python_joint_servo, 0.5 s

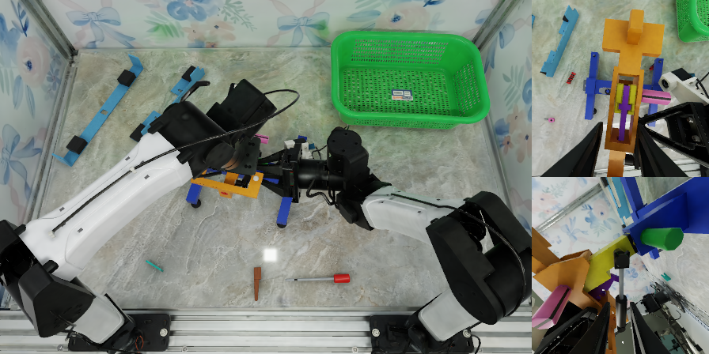R joints 32 100 43 42 -49 109, 297 27 172, 14 98 -17, -52 -7 -85, 27. L joints -43 99 96 -67 -14 -31, 313 65 215, 40 -7 -91, -18 -98 -1, 45. Camera -2 0 844, 39 1 -92, 0 -100 -1
right.servo_j([0.556, 1.738, 0.748, 0.739, -0.854, 1.897])
right.gripper.move(0.027)
left.servo_j([-0.758, 1.722, 1.669, -1.161, -0.237, -0.538])
left.gripper.move(0.045)

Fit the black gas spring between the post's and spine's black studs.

right.servo_j([0.438, 1.636, 0.720, 0.684, -0.951, 1.903])
right.gripper.move(0.008)
left.servo_j([-0.757, 1.725, 1.673, -1.169, -0.234, -0.538])
left.gripper.move(0.027)
